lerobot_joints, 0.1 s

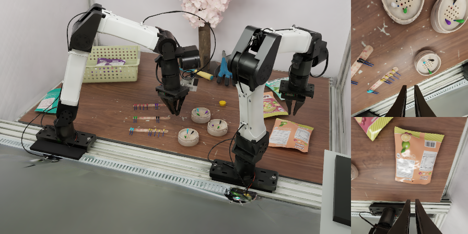R joints -29 79 65 -74 -1 -30, 204 -415 139, 4 1 -100, 1 -100 -1, 11. L joints -63 108 85 -61 6 -36, 154 -37 95, -6 -14 -99, -45 -88 15, 14. Camera -916 -390 828, 79 26 -56, 31 -95 0
{"right_j1.pos": -29.2, "right_j2.pos": 78.5, "right_j3.pos": 64.5, "right_j4.pos": -73.8, "right_j5.pos": -1.3, "right_j6.pos": -29.9, "right_grip.pos": 12, "left_j1.pos": -63.4, "left_j2.pos": 108.0, "left_j3.pos": 84.6, "left_j4.pos": -60.7, "left_j5.pos": 6.1, "left_j6.pos": -36.1, "left_grip.pos": 15}

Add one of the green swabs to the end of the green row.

{"right_j1.pos": -29.2, "right_j2.pos": 78.5, "right_j3.pos": 64.5, "right_j4.pos": -73.8, "right_j5.pos": -1.3, "right_j6.pos": -29.9, "right_grip.pos": 12, "left_j1.pos": -66.6, "left_j2.pos": 113.4, "left_j3.pos": 90.2, "left_j4.pos": -65.8, "left_j5.pos": 4.5, "left_j6.pos": -2.6, "left_grip.pos": 17}
